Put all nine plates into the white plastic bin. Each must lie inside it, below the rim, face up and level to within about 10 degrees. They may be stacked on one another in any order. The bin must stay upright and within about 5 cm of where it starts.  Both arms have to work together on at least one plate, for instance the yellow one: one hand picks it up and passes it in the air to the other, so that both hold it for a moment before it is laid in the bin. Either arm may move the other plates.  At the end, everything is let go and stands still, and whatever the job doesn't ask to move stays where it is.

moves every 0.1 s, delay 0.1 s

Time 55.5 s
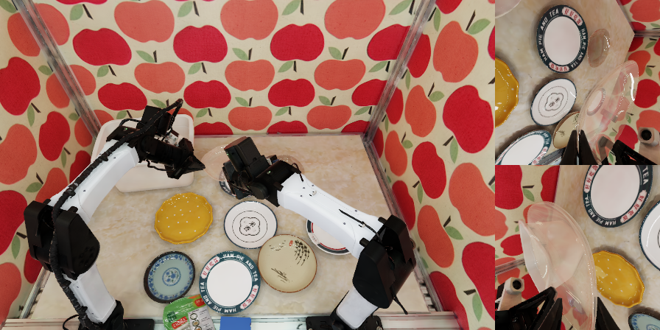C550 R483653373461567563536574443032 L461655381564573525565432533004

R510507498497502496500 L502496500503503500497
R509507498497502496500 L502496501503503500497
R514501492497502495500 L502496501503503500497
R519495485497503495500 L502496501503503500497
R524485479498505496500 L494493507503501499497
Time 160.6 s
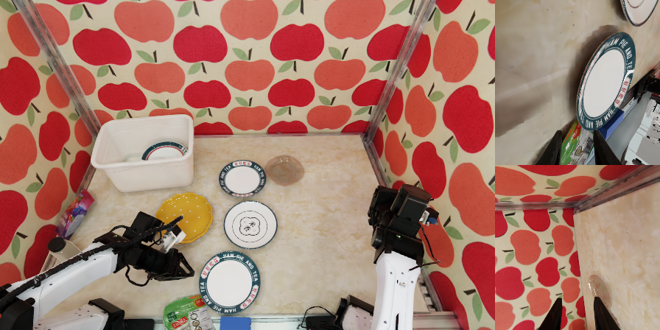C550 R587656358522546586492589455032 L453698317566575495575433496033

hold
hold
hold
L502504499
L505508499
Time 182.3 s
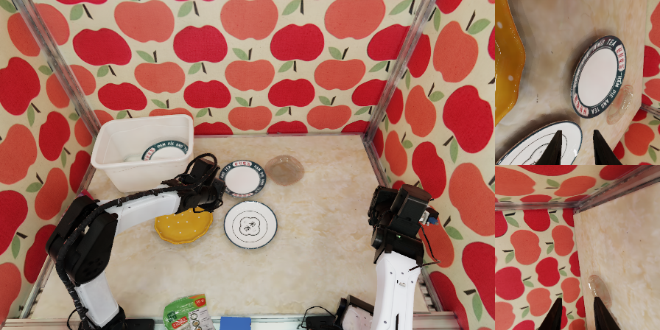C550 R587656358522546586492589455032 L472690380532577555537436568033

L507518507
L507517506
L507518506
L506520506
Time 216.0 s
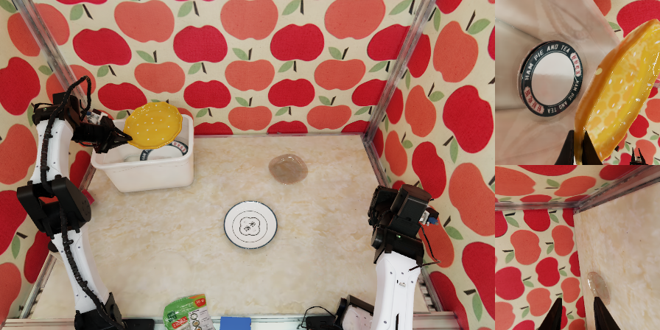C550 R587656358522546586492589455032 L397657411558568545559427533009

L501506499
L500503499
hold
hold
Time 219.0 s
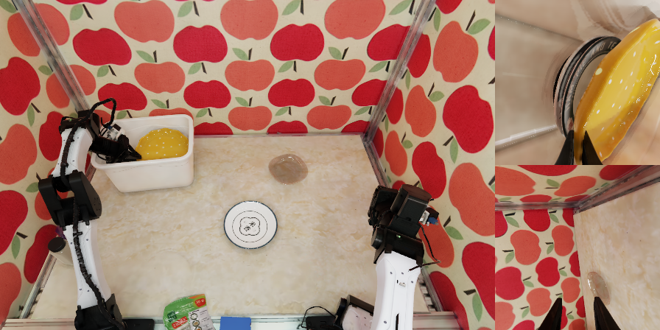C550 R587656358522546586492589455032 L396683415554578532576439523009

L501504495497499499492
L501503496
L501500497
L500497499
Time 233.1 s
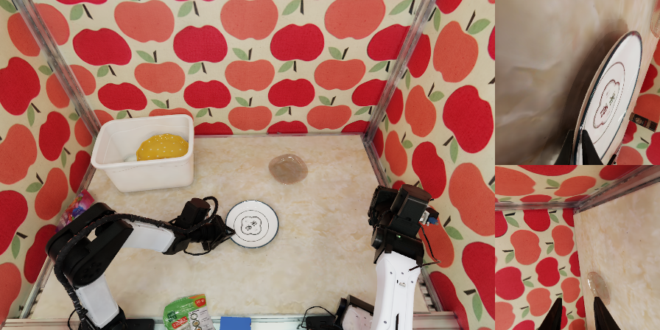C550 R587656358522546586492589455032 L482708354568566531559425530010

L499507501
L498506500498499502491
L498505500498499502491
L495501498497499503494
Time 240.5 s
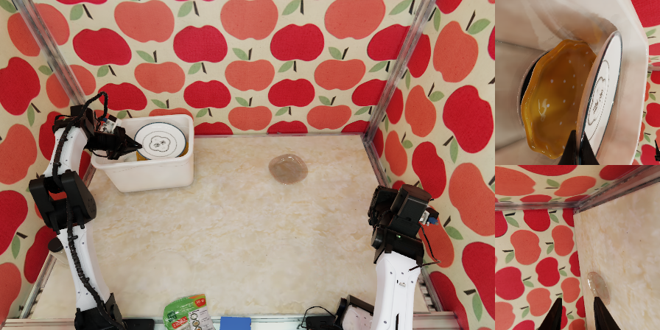C550 R587656358522546586492589455032 L400672418564564542565425515005

L508524491489500493496
L508521491489500493496
L509522490489500493496
L509522490489500493496
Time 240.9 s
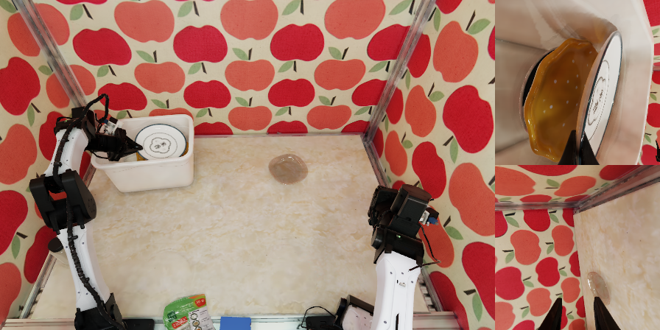C550 R587656358522546586492589455032 L400674418564564542565425516005

L509522490489500493496
L508518491490500494496
L506513492492501495496
L504506494495501496496
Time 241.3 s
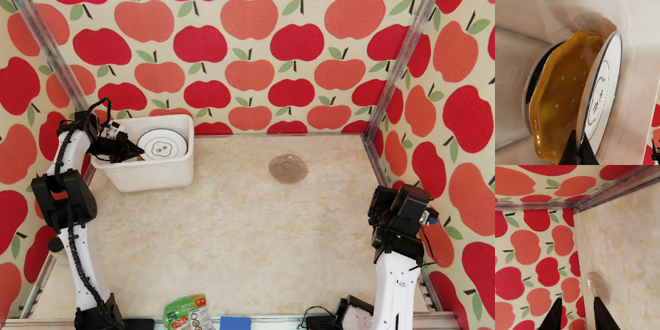C550 R587656358522546586492589455032 L401678416566565538562424521005

L503500496498501498496
L502496499
L501494501
L499495501
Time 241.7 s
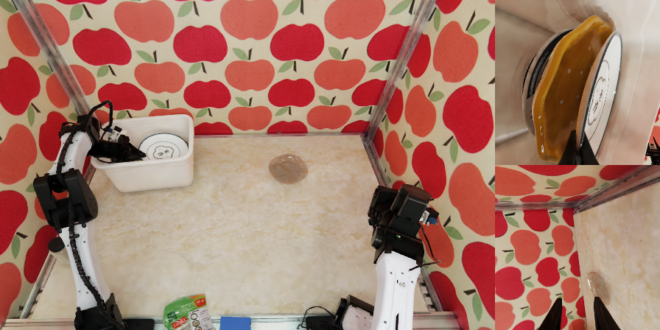C550 R587656358522546586492589455032 L402681415568564535560423524005

L499495501
L499495502
L499495502
L499495502
L499497501
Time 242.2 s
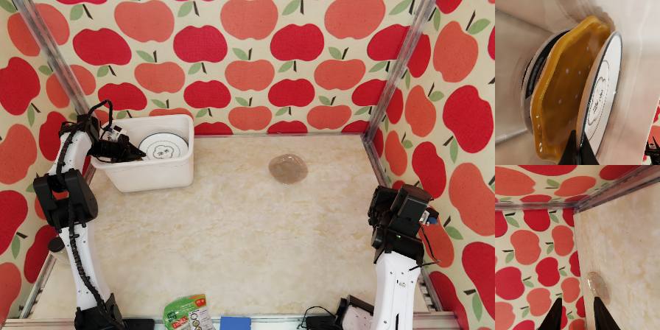C550 R587656358522546586492589455032 L402680415568564535560423523005

hold
hold
L500503500499499500496
L500507500498498500496
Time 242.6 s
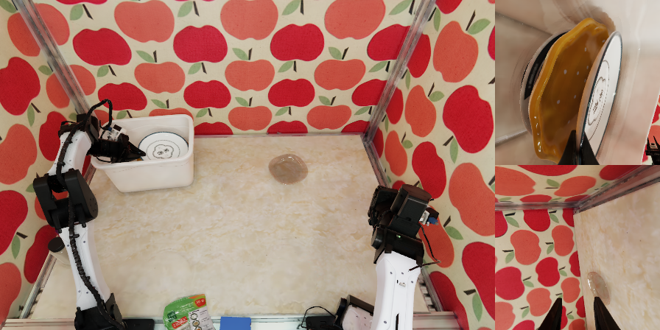C550 R587656358522546586492589455032 L402679415568564536560423523005

L500507500
L500507499
L499505499498498500514
L499504499498498500509
L499503499498498501506
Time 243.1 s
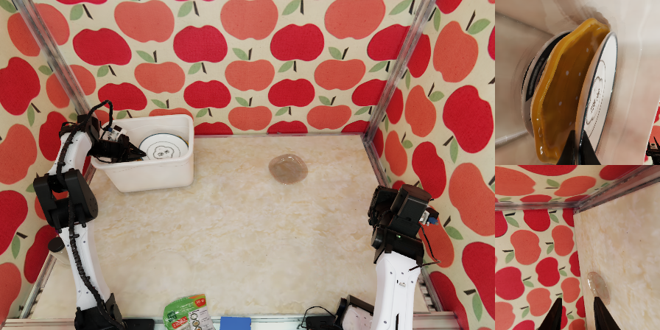C550 R587656358522546586492589455032 L402680415568564536560423523011

L499504499498498501500
L499504498
L499502498
L499498499
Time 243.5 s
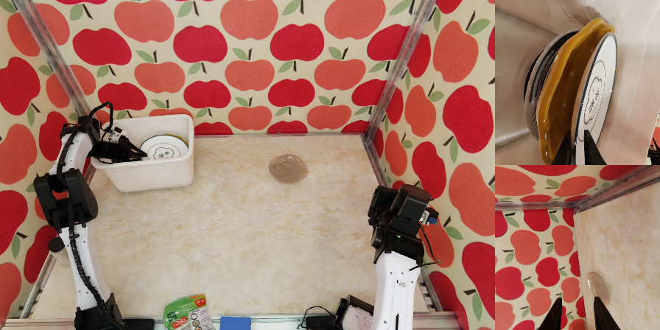C550 R587656358522546586492589455032 L402682415568564535559423525014

L498496500501500505500
L497498501501499508500
L497501501501499510500
L497503501501499511500
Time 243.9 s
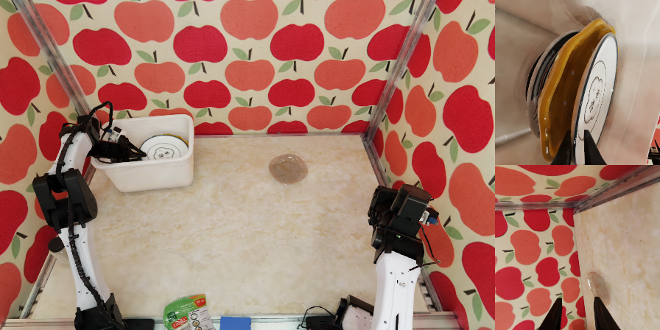C550 R587656358522546586492589455032 L401681415566566536561425525014

L497505501500500512506
L496506501500500512506
L495507501500500513506
L494505502500500513500
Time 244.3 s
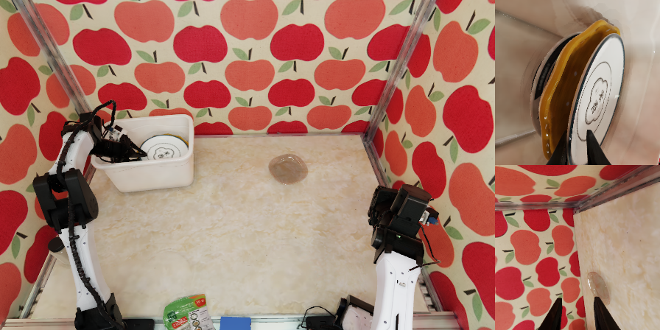C550 R587656358522546586492589455032 L401682415560571536567431525020

L494504502501500514500
L494504502500500514500
L494503502500500514500
L494503502500501513500
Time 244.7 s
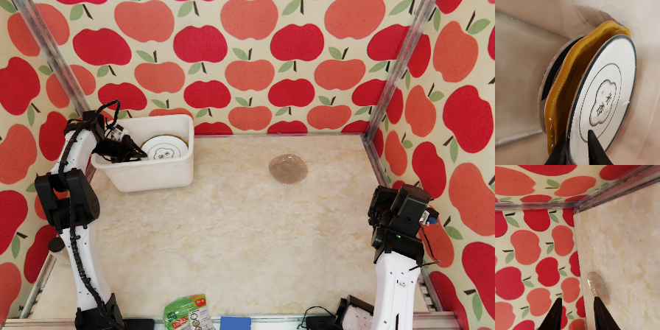C550 R587656358522546586492589455032 L401683415552577536574438527022

L494501502501501510500
L494500501501501508500
L492493499501501506500
L490486497501501505500
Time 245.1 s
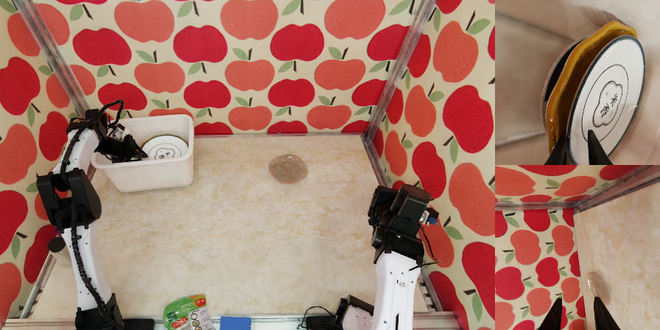C550 R587656358522546586492589455032 L400683415548580535577442527022

L486472493501501505500
L484461489501501504500
L486471490500501504500
L489487491498501503500
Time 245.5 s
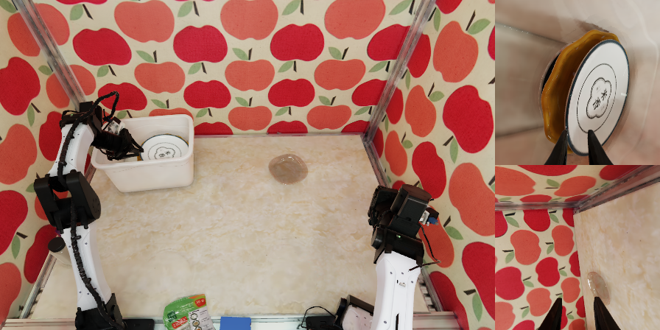C550 R587656358522546586492589455032 L399673415546580538579443524022

L494505490495501502500
L497511493495501502500
L496511496496501502500
L495510497497501502500
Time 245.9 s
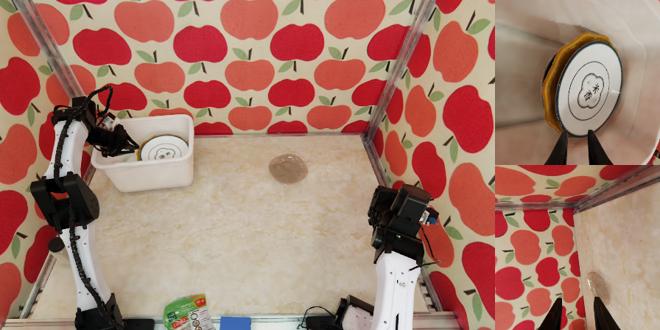C550 R587656358522546586492589455032 L398670413546581537579444525022

L495509498498501502500
L495509500
L496509501
L497508501
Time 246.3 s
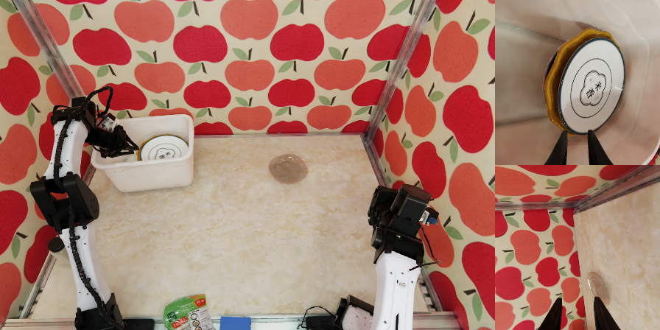C550 R587656358522546586492589455032 L397670412545582536580445524022

L499507501
L500506501
L500503501
hold
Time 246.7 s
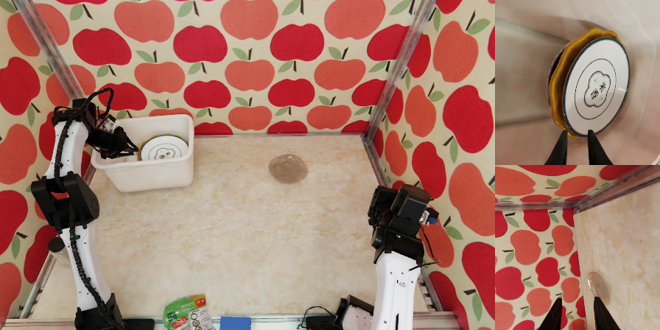C550 R587656358522546586492589455032 L397672413545582535580446525022

hold
hold
L508495504501500498511
L515490506503499497511
L528482510505499495506
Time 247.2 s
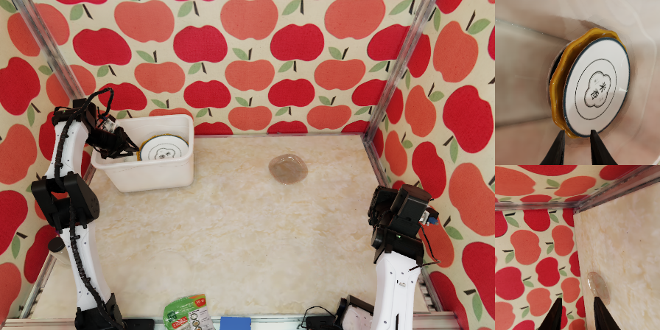C550 R587656358522546586492589455032 L397672413545582536580446525030

L539474511507498493500
L549466509508498493500
L552459506508498493500
L548451505509497493500
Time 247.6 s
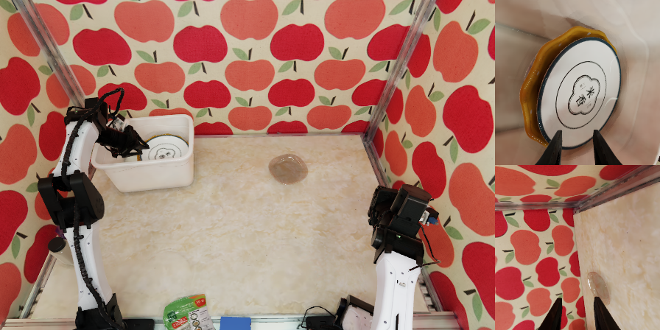C550 R587656358522546586492589455032 L408671416547580537578443525032

L545452502508496494500
L544457498506495494500
L545461496504495495500
L545464494503495496500
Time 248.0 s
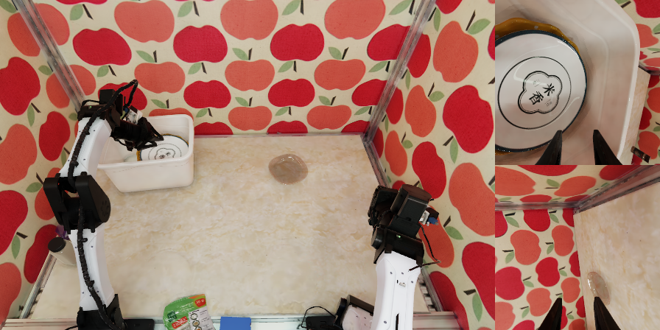C550 R587656358522546586492589455032 L420664417550577541575439524032

L544465494502495496500
L543465492502495497500
L543466491502494497500
L543465491503494497500
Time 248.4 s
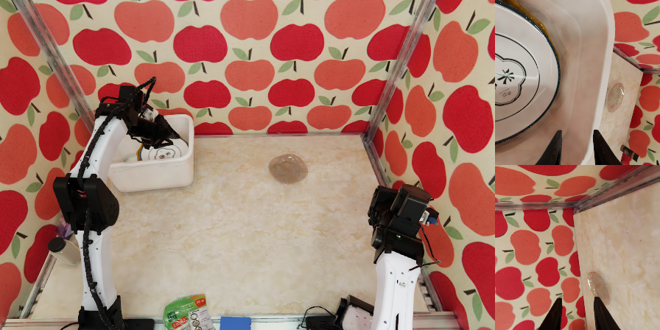C550 R587656358522546586492589455032 L435661415551577539573438527032

L543464491504494497500
L543469491504493496500
L542475491504493496500
L541480491504493496500
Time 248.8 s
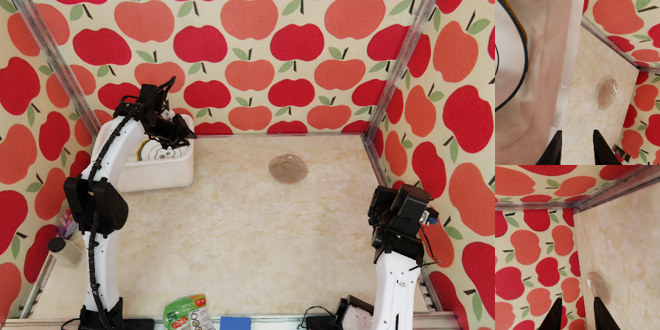C550 R587656358522546586492589455032 L450659413551577539572437530032

L540488491503493495500
L540493492504493495500
L539495493504493495500
L539494495505493494500
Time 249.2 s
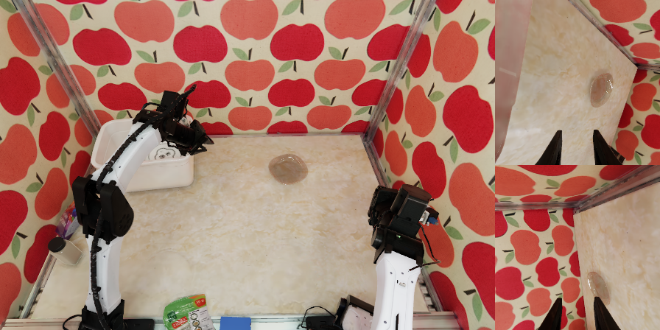C550 R587656358522546586492589455032 L465664408551577537570437535032

L539492496506493493500
L538493496506493493500
L538493496506493493500
L539493497506494493500
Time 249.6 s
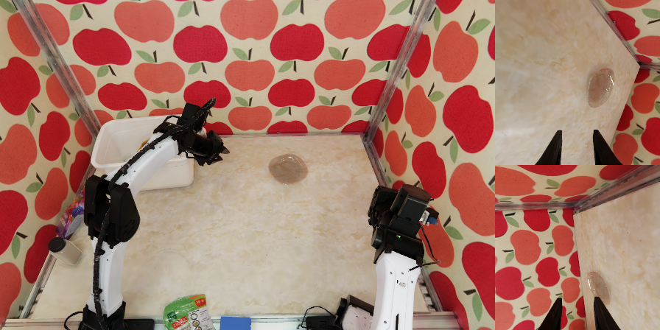C550 R587656358522546586492589455032 L476671406552577538567436538032

L538495497505494493500
L538500497504494493500
L538509497503493494500
L538516497502493494500
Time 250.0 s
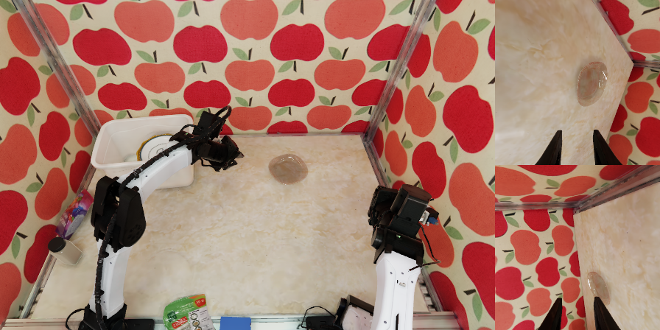C550 R587656358522546586492589455032 L488672403554573541563432538032

L538523497500493495500
L538526498500494495500
L534523499500494495500
L533523500500494494500
